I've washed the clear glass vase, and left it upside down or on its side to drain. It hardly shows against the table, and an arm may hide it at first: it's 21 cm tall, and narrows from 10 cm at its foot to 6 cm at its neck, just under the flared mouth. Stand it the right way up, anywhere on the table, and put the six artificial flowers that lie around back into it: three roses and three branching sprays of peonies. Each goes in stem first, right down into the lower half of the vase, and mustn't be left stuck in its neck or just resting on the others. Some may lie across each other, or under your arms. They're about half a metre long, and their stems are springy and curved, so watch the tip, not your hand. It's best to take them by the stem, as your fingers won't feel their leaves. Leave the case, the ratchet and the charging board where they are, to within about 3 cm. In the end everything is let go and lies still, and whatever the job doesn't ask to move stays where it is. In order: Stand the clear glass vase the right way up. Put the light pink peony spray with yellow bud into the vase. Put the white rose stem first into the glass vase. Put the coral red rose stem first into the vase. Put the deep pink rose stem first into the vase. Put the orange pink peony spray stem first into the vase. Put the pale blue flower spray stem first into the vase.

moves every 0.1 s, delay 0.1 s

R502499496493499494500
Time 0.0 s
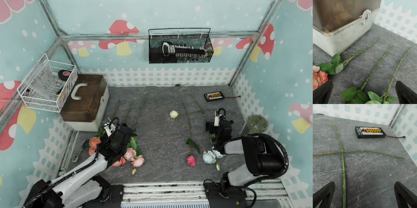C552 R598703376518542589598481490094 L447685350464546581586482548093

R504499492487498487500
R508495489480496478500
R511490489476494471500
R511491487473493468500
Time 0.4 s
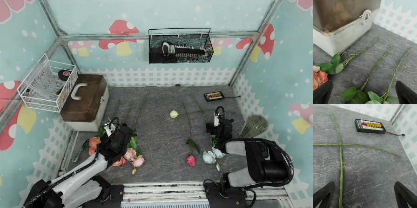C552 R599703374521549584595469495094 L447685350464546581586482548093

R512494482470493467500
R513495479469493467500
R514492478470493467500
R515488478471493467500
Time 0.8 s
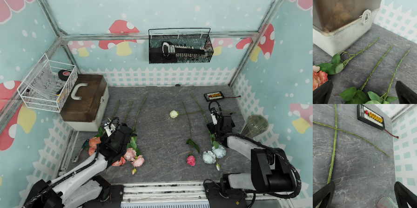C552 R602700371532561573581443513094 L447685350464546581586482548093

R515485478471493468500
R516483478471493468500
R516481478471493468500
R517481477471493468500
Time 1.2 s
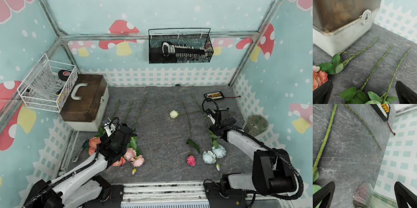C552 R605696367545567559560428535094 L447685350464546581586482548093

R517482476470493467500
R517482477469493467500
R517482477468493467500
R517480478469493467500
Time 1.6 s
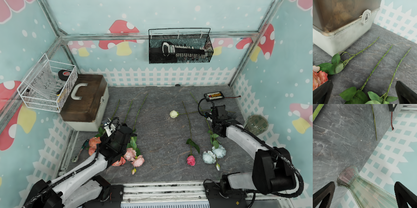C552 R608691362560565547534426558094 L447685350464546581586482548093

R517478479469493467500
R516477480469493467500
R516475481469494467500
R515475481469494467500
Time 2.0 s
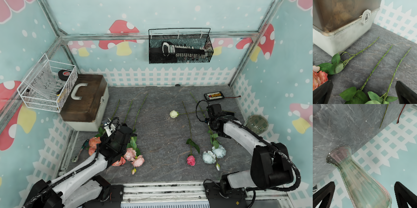C552 R612686358574557536510438578094 L447685350464546581586482548093

R515475481469494467500
R515476481469493467500
R514477481468493466500
R514480482468493466500
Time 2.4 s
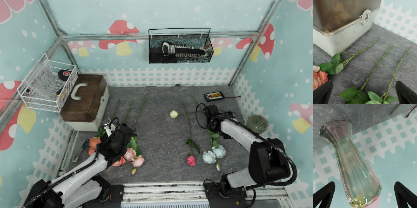C552 R615681354586543529490459591094 L447685350464546581586482548093

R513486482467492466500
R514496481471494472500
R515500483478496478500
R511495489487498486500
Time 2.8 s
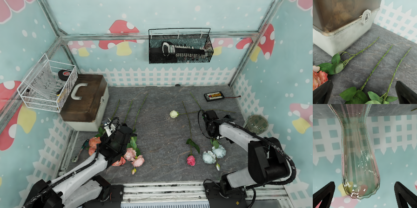C552 R618682349593527526476490596094 L447685350464546581586482548093

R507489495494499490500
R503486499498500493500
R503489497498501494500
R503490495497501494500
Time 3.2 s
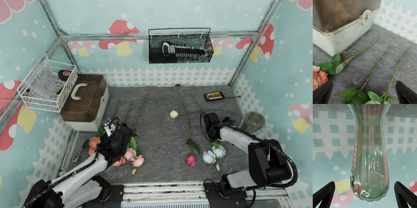C552 R620682349593523527473497596094 L447685350464546581586482548093

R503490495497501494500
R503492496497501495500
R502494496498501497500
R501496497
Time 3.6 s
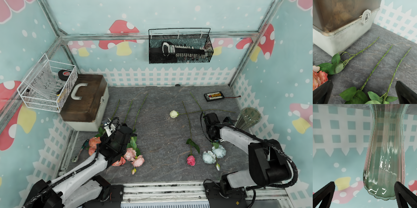C552 R620681348594520526473499596094 L447685350464546581586482548093

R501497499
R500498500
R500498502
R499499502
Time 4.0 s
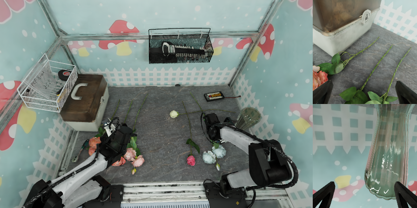C552 R621680347595519525474502596094 L447685350464546581586482548093

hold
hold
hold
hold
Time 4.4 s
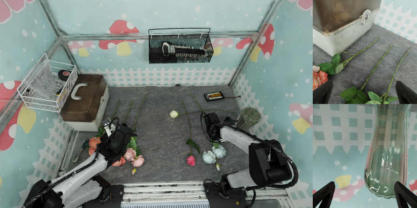C552 R621680347595519525474500597094 L447685350464546581586482548093

hold
R494506511500497500500
R488511520500495500500
R489515531500497500500
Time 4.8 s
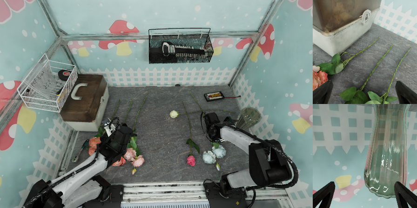C552 R620680348595519526474499597094 L447685350464546581586482548093

R492517537499499500500
R502515535500503501500
R510515528501506501500
R518517518500508501500
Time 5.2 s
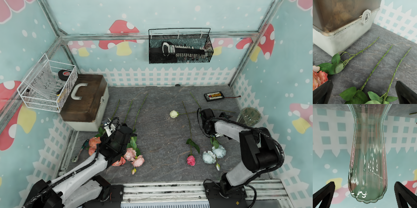C552 R618684358595518526474499597094 L447685350464546581586482548093

R521519512499508501500
R521519508499508501500
R521518508499508501500
R521517508499508501500
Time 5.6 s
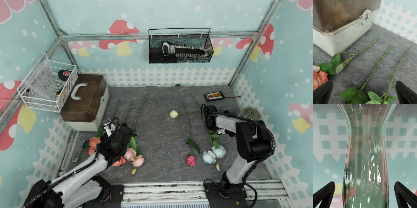C552 R625688362597518516484500599094 L447685350464546581586482548093

R521516506499508501500
R520514503500507501500
R517512502499506501500
R511510501499503501493
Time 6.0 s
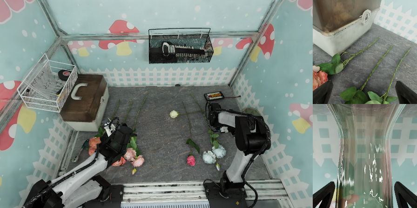C552 R632690363598518507493500600094 L447685350464546581586482548093

R505510502499501501493
R501509501499500501478
R501509501498500501482
R501509501498500501460
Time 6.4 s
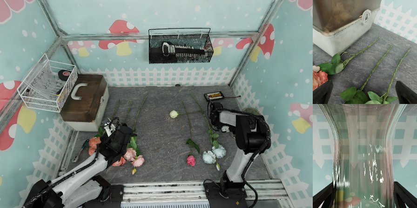C552 R634690364598518505495499600088 L447685350464546581586482548093

R501509501498500501460
R501509501498500501460
R501509500
R500509500
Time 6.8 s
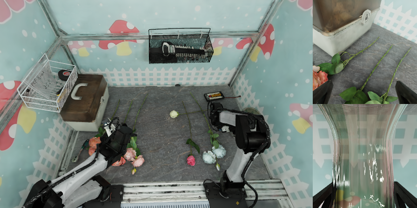C552 R635690364599517504496499600088 L447685350464546581586482548093

R500509500498499503490
R499509499498499503490
R499508499498499503490
R499508498498499503490
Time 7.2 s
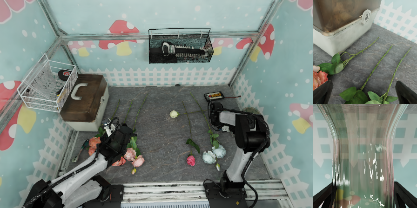C552 R635690364599516504496499600088 L447685350464546581586482548093

R499508498498499503490
R499508498498499503490
R499507498498499503490
R499507498498499503490
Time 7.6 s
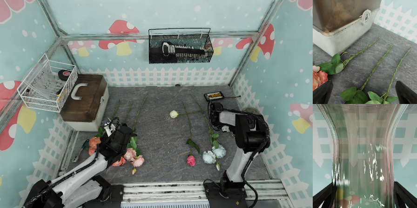C552 R635690364599515504496499600088 L447685350464546581586482548093

R499507498498499503490
R499507498498500503490
R499507498498500503490
R499493496497499503490
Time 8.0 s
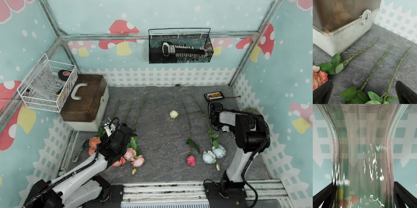C552 R635690364599515504496499600088 L447685350464546581586482548093

R499479495495499504490
R490464498503498510490
R481450502512496516490
R472444505521496518490
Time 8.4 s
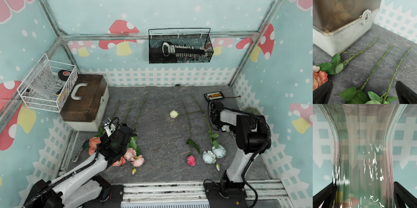C552 R634690364597524505495500600088 L447685350464546581586482548093

R466440508530496517490
R463437509535498514490
R465435509538501512490
R465435509540502512490
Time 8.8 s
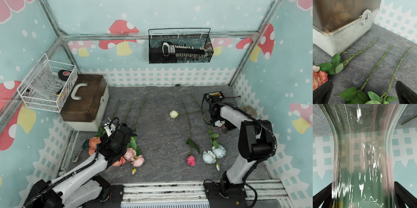C552 R622686367585550516492483598088 L447685350464546581586482548093

R465436511541503513490
R464438511542504514490
R463438512543504515490
R461438514544505516490
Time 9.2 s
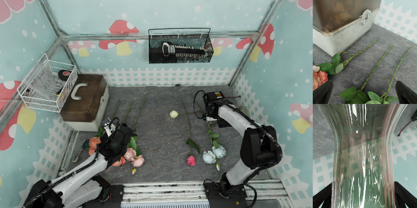C552 R607682369572563529497461592088 L447685350464546581586482548093

R459438515545505517490
R458438517546506519490
R456438519548507521490
R455439520548508524490
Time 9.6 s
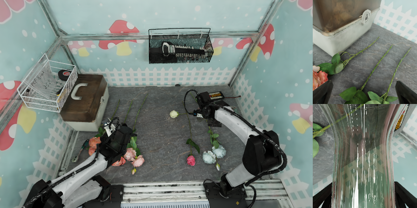C552 R591680370558569543507443582088 L447685350464546581586482548093

R454441520548508526490
R453443519548508527490
R453444519547508529490
R451443520547509531490
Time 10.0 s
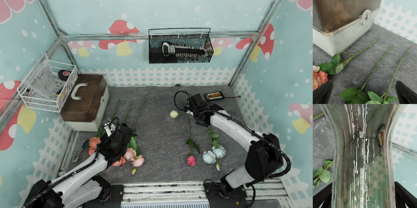C552 R574679372542569559523429567088 L447685350464546581586482548093

R449439521548509534490
R448436521548510537490
R447433520548510539490
R446431520548510541490
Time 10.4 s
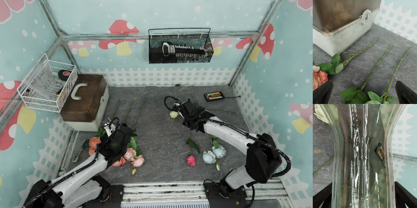C552 R556681373525564573540425552088 L447685350464546581586482548093

R446430520547510542490
R448431519546511543490
R450432518544512544490
R454432516542513544490
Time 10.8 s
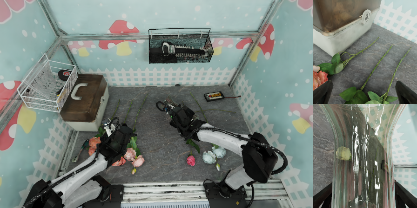C552 R537681374506552585560430539088 L447685350464546581586482548093

R456429514541513546490
R459426512540514547490
R461424510539514549490
R464424507537514550490
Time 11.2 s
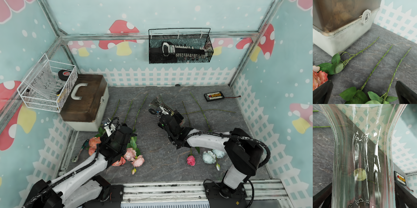C552 R521684374495538592575440529088 L447685350464546581586482548093

R467424505535513551490
R470426503534513552490
R471426502533512553490
R473428501531512554490
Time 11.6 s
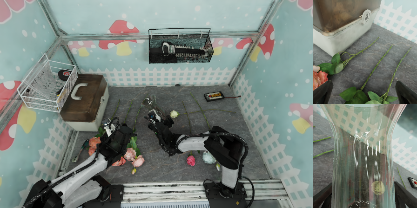C552 R507687373488523597587455522088 L447685350464546581586482548093

R475429499530511555490
R483438499526510550490
R491450499522510544490
R501458500518510537490
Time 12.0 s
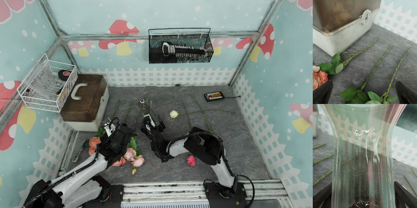C552 R496693372484509598594471518088 L447685350464546581586482548093

R506461502516511533490
R506470501513509528490
R506478500510508524490
R505484499508507519490
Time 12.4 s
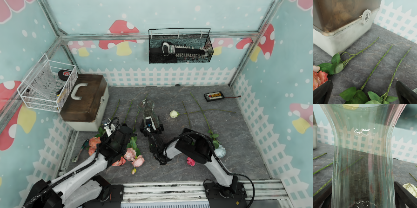C552 R496694373487498599598485513088 L447685350464546581586482548093

R505490499506506516490
R504496499504506512490
R503501499503506509490
R503500499501505507490
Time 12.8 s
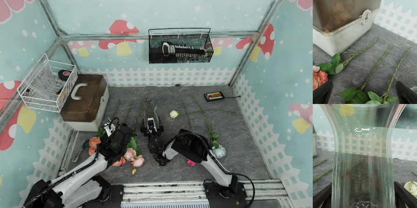C552 R496695373489492599599494511088 L447685350464546581586482548093

R503499499500505505490
R503499499499505503490
R503499499499505503490
R503499499499505503490
R503499499499505503490
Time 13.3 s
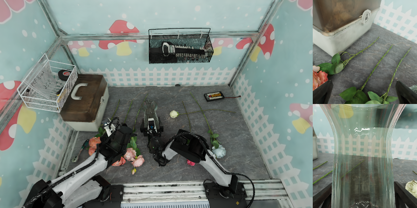C552 R496695373489491599599497510088 L447685350464546581586482548093

R503499499499504502490
R503499499499504502490
R502499499
R501499499
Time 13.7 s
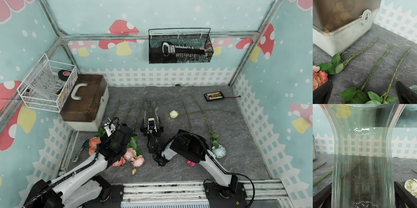C552 R496695373492491599600499508088 L447685350464546581586482548093

hold
hold
hold
hold
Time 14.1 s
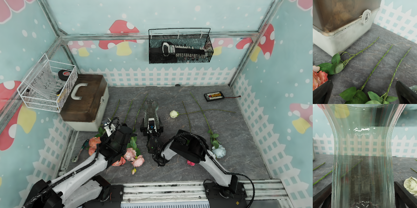C552 R497695373494492599600499506088 L447685350464546581586482548093

R500496498501500499514
R500494497501500499506
R502489484499500499506
R505481472498501501500
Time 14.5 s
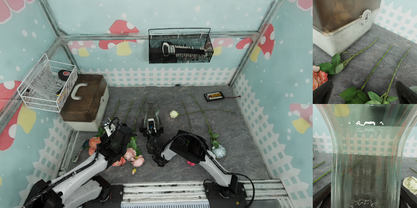C552 R496696372494493600600497506092 L447685350464546581586482548093

R504470458497500502500
R503454451498500505500
R514440459497494506500
R528436469495490504500
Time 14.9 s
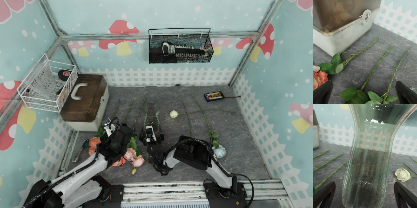C552 R496694357490500600599488510092 L447685350464546581586482548093

R542436482493487503495 L510504509492508498500
R544438491492485503495 L519509518485517497500
R544446493491483502482 L528511528477526494482
R543455492490481500485 L534511533473532492482
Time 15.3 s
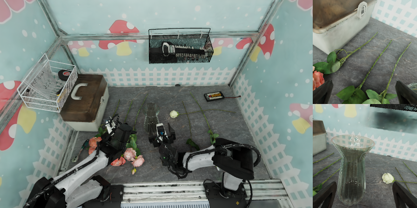C552 R510675350480507598597489520085 L449687353470553579588484544089

R543462488489479499477 L536512534472535491475
R543465485489478499484 L536514532472537491485
R544468480489477499477 L534516528472538490477
R544471475489477499484 L531516526473538489485
